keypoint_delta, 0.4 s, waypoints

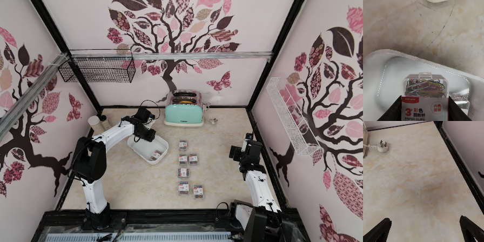R 319 769 431, 18 66 73, 97 0 -24, 93. L -199 798 546, 13 93 34, 93 0 -37, 48. Camera 899, -1 77 64, 100 1 0

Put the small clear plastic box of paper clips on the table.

R500500500500501500500500499 L628474408480497525495501488
